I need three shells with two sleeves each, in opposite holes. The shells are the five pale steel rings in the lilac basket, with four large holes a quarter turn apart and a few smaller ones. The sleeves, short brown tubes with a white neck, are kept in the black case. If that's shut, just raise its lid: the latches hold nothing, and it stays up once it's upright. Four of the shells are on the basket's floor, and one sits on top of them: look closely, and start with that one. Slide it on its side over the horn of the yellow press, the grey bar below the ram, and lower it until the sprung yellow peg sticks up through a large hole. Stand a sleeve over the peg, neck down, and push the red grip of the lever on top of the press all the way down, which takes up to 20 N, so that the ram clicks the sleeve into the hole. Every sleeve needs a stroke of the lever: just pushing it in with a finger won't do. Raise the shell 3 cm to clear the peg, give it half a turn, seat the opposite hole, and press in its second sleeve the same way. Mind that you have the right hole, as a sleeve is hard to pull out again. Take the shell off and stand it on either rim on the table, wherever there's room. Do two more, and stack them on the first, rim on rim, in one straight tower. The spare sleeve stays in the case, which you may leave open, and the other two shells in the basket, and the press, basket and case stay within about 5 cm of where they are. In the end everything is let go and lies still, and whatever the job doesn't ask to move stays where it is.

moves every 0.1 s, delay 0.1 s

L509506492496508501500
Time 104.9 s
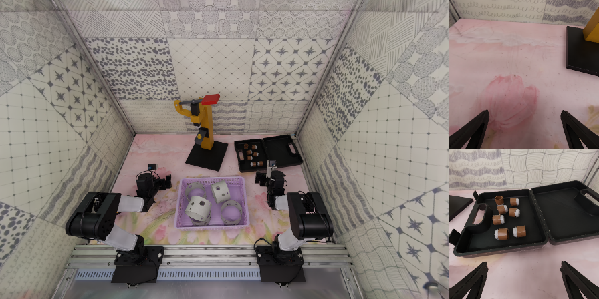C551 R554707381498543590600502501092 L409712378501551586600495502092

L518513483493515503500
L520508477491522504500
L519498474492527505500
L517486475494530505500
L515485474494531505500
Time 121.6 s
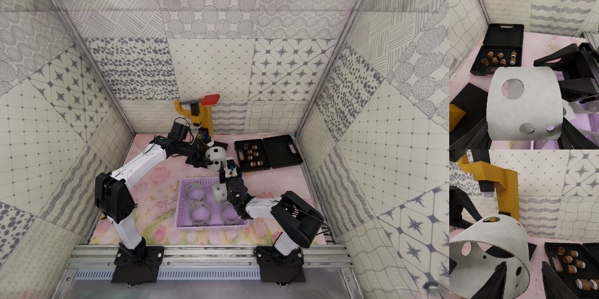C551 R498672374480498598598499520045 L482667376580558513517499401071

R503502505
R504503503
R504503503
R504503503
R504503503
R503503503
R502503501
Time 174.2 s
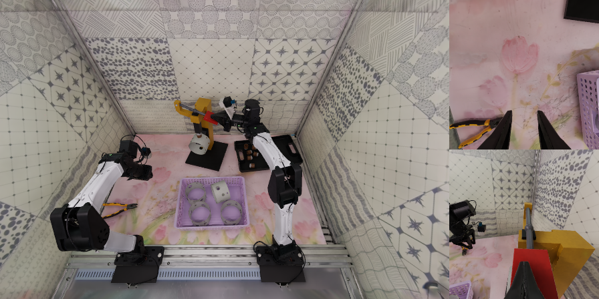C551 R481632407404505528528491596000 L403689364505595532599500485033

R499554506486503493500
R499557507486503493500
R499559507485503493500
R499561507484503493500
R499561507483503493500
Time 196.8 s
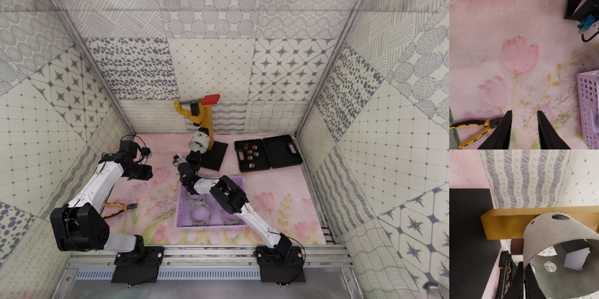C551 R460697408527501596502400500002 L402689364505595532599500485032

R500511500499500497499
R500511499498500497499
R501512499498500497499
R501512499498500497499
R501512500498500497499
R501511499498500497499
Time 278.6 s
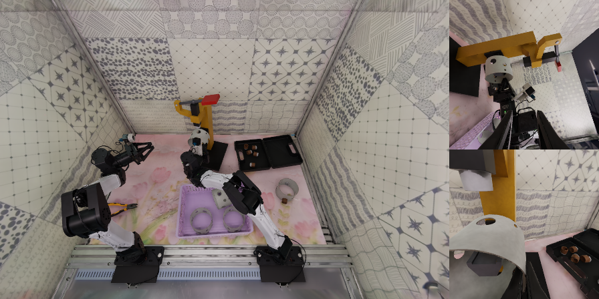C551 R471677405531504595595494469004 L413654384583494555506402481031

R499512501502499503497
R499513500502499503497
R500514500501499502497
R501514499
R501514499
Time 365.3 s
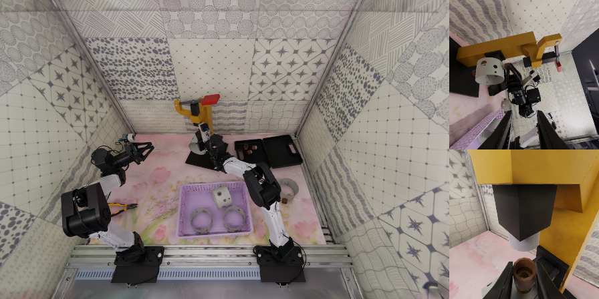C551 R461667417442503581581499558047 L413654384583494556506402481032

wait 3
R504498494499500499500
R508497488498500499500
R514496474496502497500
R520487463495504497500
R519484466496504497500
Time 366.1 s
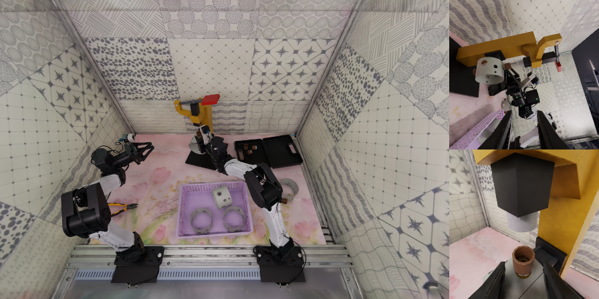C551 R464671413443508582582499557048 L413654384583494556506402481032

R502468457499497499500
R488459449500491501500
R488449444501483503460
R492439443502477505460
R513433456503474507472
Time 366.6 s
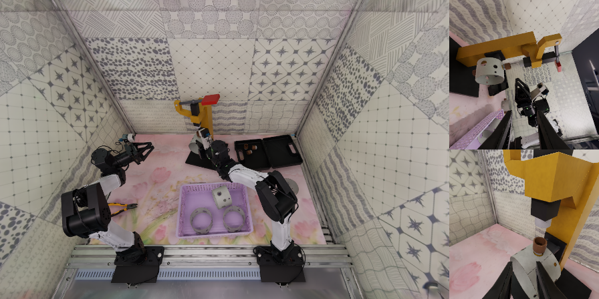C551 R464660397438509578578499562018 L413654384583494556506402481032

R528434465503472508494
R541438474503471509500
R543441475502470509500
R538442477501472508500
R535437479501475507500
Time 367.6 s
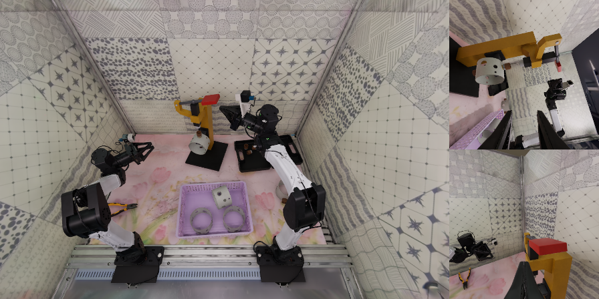C551 R493605394412482543544500590000 L413654384583494556506402481032

R506476540493498500500
R491489536494500500500
R480496531496501499500
R471507519497500498500
R464511511499498497500
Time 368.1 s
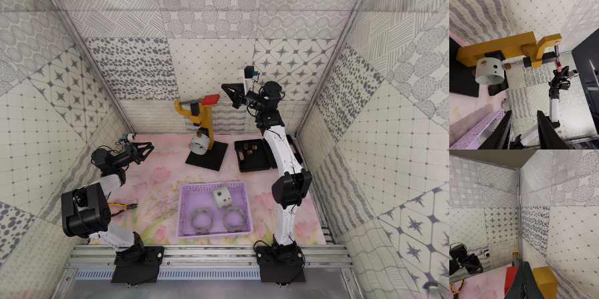C551 R493593409412479542543499590000 L413654384583494556506402481032

R465524501500495494500
R472532497502494491500
R484542498499494489500
R491550498496495488500
R495550496495495488500
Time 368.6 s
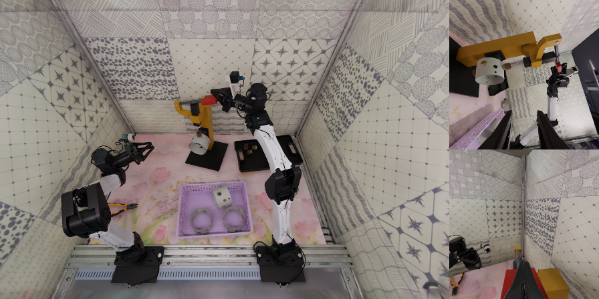C551 R483602410408484537538495592000 L413654384583494556506402481032

R494560497492494487500
R493568498489493486500
R492571499487493486500
R491577501487494486500
R491582503487496486500
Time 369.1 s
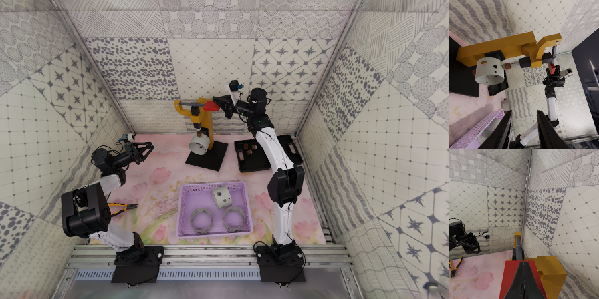C551 R485612410406491534535488593000 L413654384583494556506402481032

R490572503487497489500
R490561503487497491500
R491560501485498491500
R491563500484498491500
R492567500483498491500
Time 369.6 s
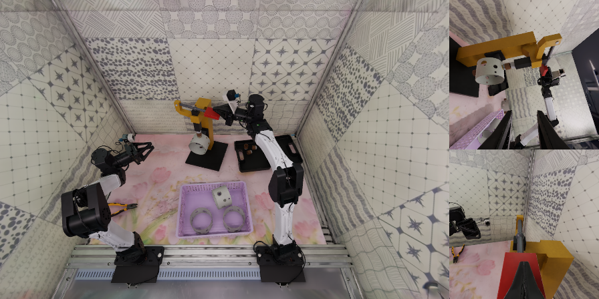C551 R484624410406499533533488594000 L413654384583494556506402481032

R493564499483498491500
R494559498483499491500
R494555498484499492500
R494552498483499493500
R495553498483499493500
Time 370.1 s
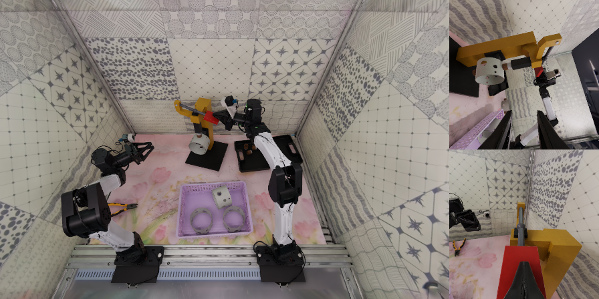C551 R483632410405504532532489594000 L413654384583494556506402481032

R495554498483499493500
R495554497484499494500
R495555497484499494500
R495558497483499494500
R494558498482499493500
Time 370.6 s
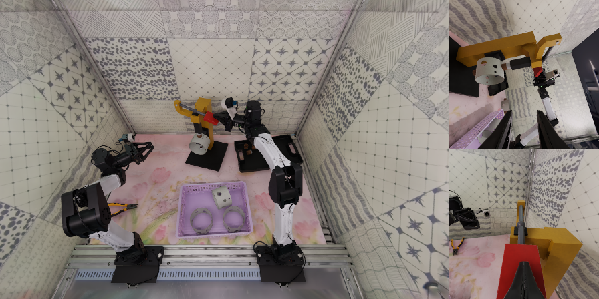C551 R484633410406503533532487594000 L413654384583494556506402481032

R494558498481499493500
R494558498480498493500
R494558498479498493500
R494558498479498493500
R494558498479498493500
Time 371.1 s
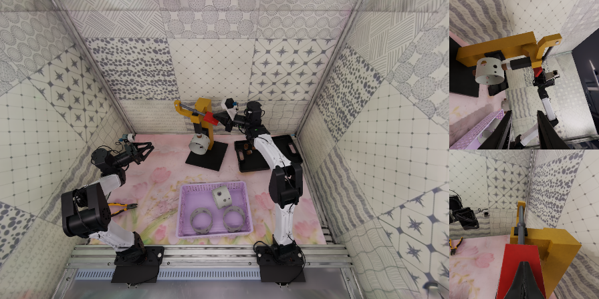C551 R484633410406502533532485593000 L413654384583494556506402481032

R494558498479498493500
R494558498479498493500
R494558498479498493500
R495559495473498491500
R495559492466498489500
R495534493468499492500
R495508494474499496500
R495482495486499504500
R496459495496500511500
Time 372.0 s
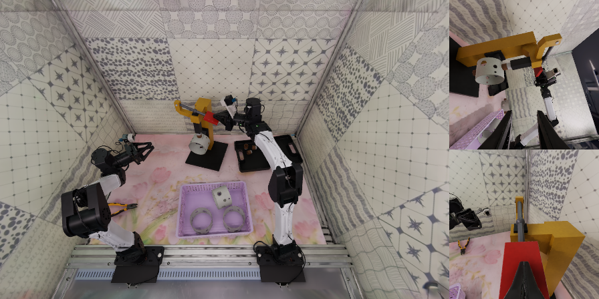C551 R484631410406510533533500594000 L413654384583494556506402481032

R499442493501502516500
R502424492504505519500
R503423481505507512500
R503425470505509504500
R498444455505509496500
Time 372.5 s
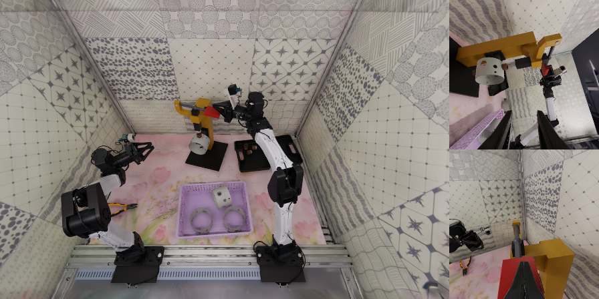C551 R484618411408497539538505592000 L413654384583494556506402481032

R494463445504508490500
R494481451503506489500
R494503463504508485540
R494520477506511482540
R493533488507514478532
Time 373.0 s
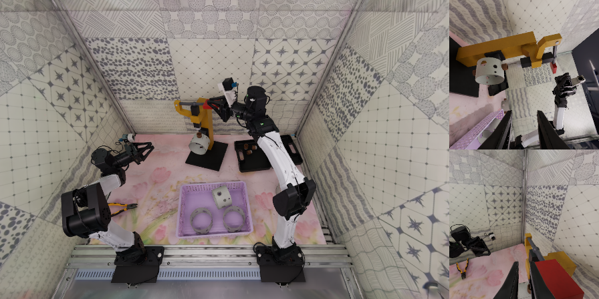C551 R481604395411501546546493589027 L413654384583494556506402481032

R493531492510514477507
R497525495513515477500
R500522496515516477500
R501521496515516477500
R501519496516516478500
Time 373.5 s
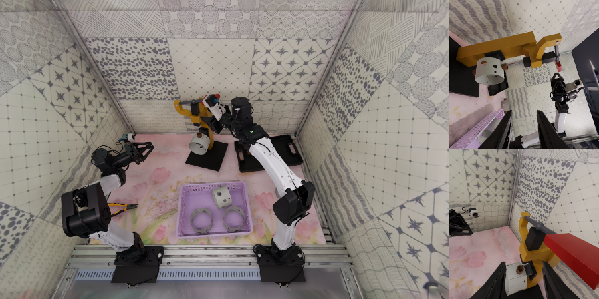C551 R475619395422519560555472579046 L413654384583494556506402481032

R501518497516515478500
R501516498517515478500
R501511499518515479500
R501509499518516480500
R501508499518516480500
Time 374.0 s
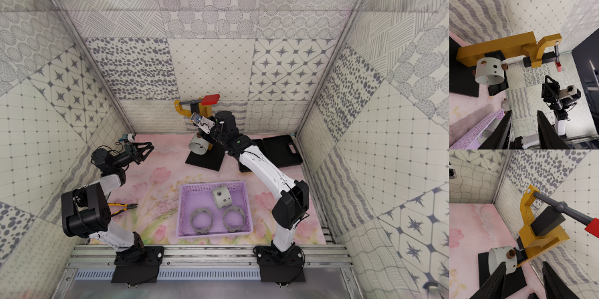C551 R471634395440530574553445565046 L413654384583494556506402481032

R500509500518516480500
R499511502517515480500
R498516503516515480500
R496523505515516479500
R495528504514516479500
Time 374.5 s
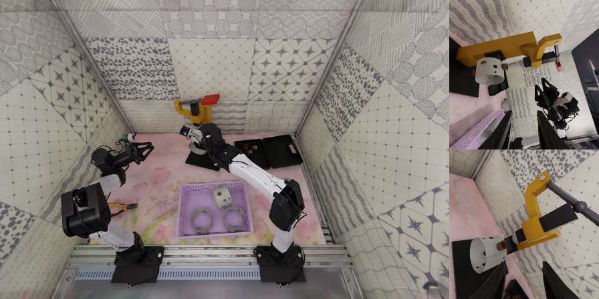C551 R469641394460528588545423545046 L413654384583494556506402481032

R494528503514516478500
R495524502514516479500
R495521502515516479500
R495520502515516480500
R495521501515515479500
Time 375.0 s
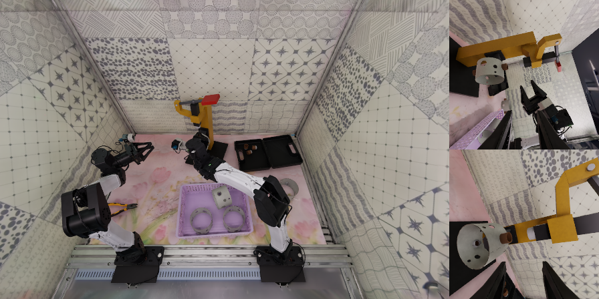C551 R464655395482522596527407526046 L413654384583494556506402481032

R495522500514515479500
R495520499514515479500
R495518498513515479500
R496515500510512484500
R497510502507509490500
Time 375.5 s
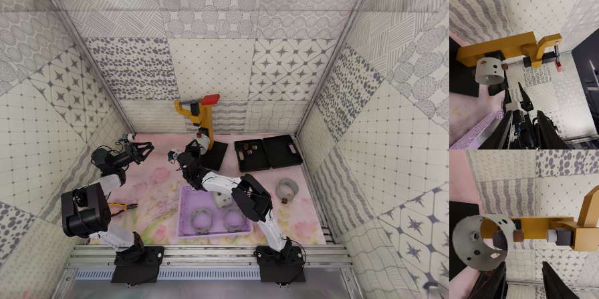C551 R460669396502510599502401510046 L413654384583494556506402481032

R498502504506506495500
R497495505505504499500
R496495504504502500500
R495498503
R496501503502501499500
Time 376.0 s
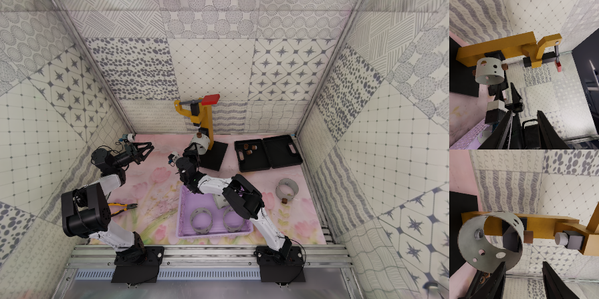C551 R459674398509505599494400506046 L413654384583494556506402481032

R496503503
R496503503501501499500
R496503503
R497499503
R498497502
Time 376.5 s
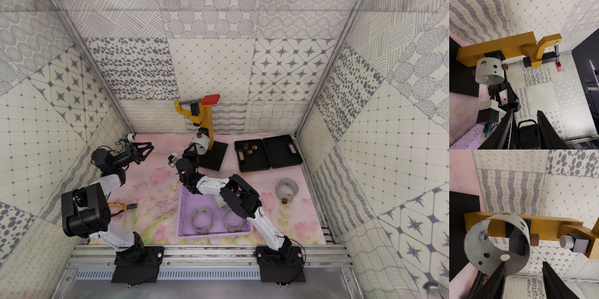C551 R458677399510505599493400505046 L413654384583494556506402481032

R498495501
R498495501
R498495501
R498496501
R499497501
hold
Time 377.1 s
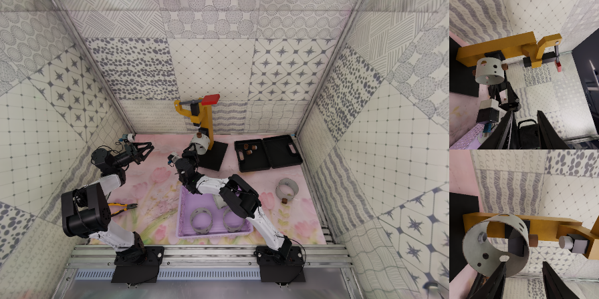C551 R458676399510504599493400505046 L413654384583494556506402481032

hold
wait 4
R500499502
R501499504500501500500
R502498508501502501500
R503499511501503501500
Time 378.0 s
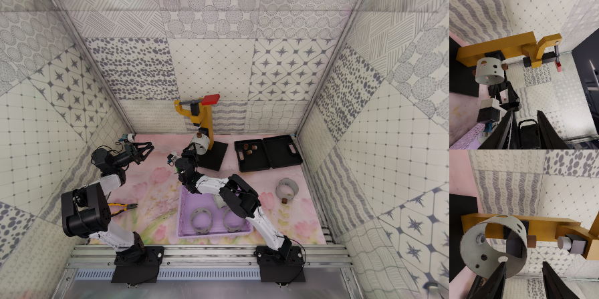C551 R457675399510503599494400504046 L413654384583494556506402481032

R504501513501503501500
R507501515501503501500
R508501512
R507499511501502501500
R505499510
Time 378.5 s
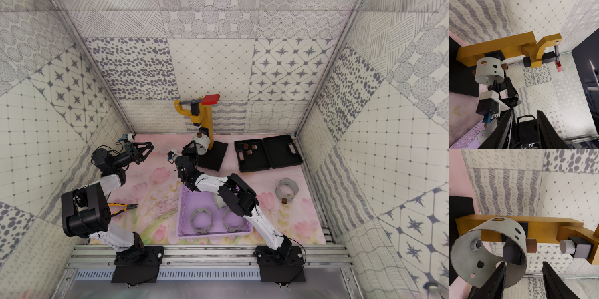C551 R458675403513502599495400503046 L413654384583494556506402481032

R504498510501502502500
R504499511
R505500512501502501500
R505501509
R504503506
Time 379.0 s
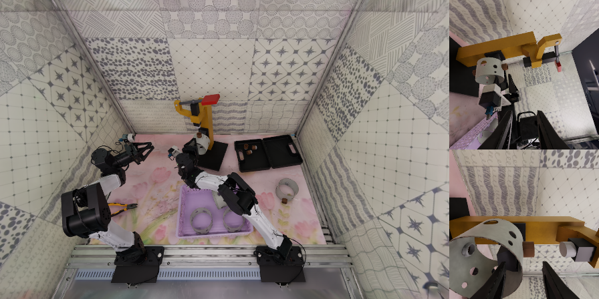C551 R458674406515500599498400501046 L413654384583494556506402481032

R503502504
R502501503
R502500503
R502501502
R502501502
R502501502
R501501501
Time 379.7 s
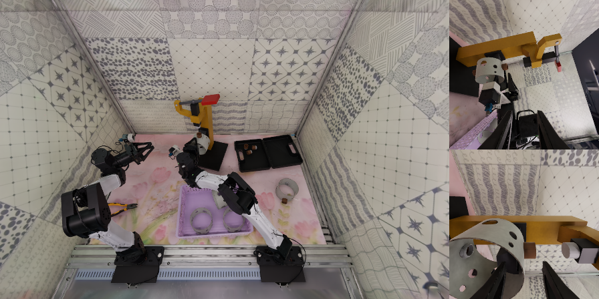C551 R459674407516500599498400501046 L413654384583494556506402481032

hold
hold
hold
R500501500500500500460
R500501500500500500460
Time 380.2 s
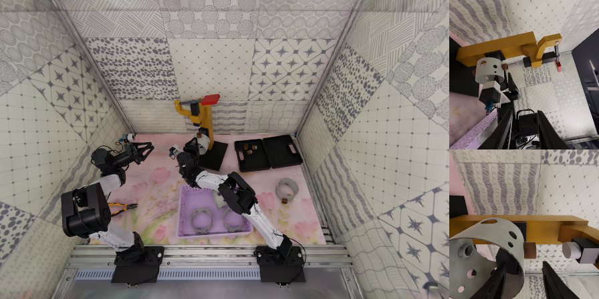C551 R459674408516500599498400501036 L413654384583494556506402481032

R500501500500500500475
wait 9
R500499500498500499499
R500497500497500497499
R500479500499500499499
R500460500500500501499
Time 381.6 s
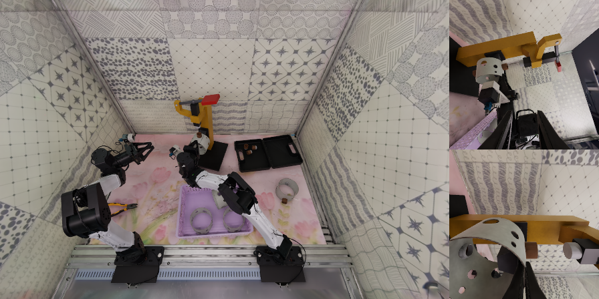C551 R459675408516501599497400501002 L413654384583494556506402481032

R500461499
R501462499502499503499
R501465499503498504499
R501464499504498505499
R501463499504498506499
